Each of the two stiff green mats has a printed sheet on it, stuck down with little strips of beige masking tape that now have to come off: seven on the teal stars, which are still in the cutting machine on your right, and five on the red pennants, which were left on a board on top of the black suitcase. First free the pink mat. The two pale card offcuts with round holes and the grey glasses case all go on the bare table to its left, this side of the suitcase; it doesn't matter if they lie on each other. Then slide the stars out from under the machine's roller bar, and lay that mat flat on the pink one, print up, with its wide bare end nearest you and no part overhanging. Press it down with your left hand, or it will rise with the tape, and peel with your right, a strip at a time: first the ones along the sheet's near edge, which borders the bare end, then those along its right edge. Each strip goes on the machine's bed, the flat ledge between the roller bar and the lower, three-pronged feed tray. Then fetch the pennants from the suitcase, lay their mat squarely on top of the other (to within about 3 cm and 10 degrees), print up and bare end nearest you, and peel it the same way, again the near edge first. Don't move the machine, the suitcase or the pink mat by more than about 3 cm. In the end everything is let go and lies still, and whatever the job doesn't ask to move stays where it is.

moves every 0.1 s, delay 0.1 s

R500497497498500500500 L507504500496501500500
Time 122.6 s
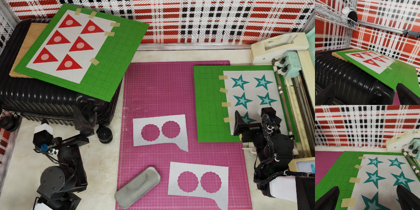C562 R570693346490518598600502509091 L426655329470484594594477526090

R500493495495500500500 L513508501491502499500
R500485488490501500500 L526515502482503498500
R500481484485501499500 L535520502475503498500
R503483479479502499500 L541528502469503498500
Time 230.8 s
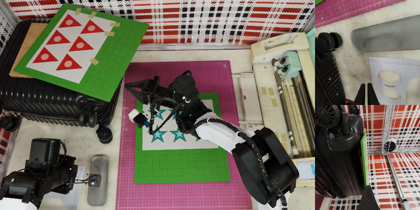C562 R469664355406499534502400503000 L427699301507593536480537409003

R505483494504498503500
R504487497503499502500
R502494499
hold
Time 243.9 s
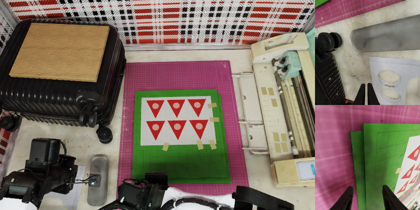C562 R491714294499586550503450586048 L427699301507593536480537409003

R564481504489549509500 L548506500506523497500
R574487508490556509500 L566506502509530495500
R579495513487557510500 L577508506512530494500
R579500517485556512500 L581510510513527492500
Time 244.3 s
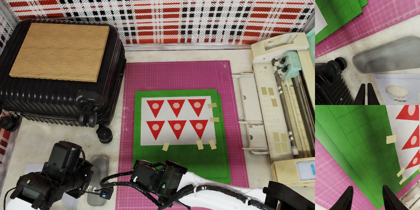C562 R507709299510591541546459579048 L443702298519592535456540419003

R574507528482550514495 L582514515513519491500
R566512535481543515495 L583515519514512489500
R551516535480532516500 L585514523516506487500
R539518534481523516500 L587512525517502484500
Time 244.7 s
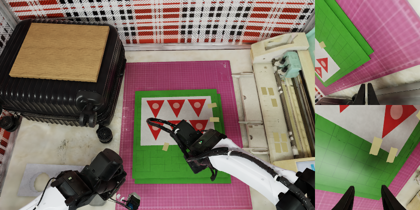C562 R536712315514598515591481537044 L470713297531589532436545438003

R521514527485512514500 L578507526516499484500
R511508520489506512500 L570502525514497484500
R501502507493500509500 L553493524512496485500
R496499499495497505500 L541488522510496485500
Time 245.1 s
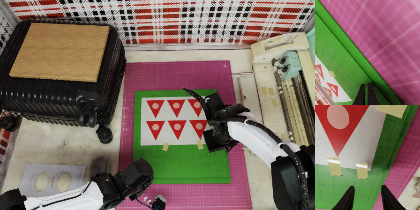C562 R544716324505600503597494523044 L486721300537585537436552443003

R495499494496495503500 L525490516508496488500
R496498494497495501500 L516495510506497491500
R497499495497496501500 L510501505504498494500
R498499495497496500500 L504506501503499496500
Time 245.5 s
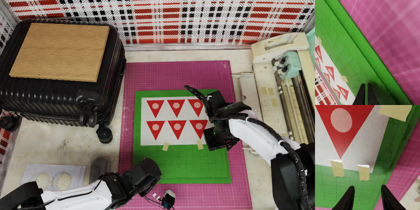C562 R543716324502600502597498524044 L492721303543580543442560445003

R499499496498497500500 L502509500503499497500
R499499497 L502508500503499496500
R500500498 L502506500502499497500
L500506499
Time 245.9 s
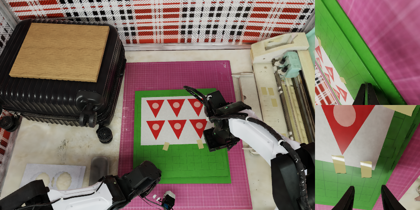C562 R543716323502600500597499526044 L493723303545577545445564447003

L499506499
L498506498
L498506498
L497506498
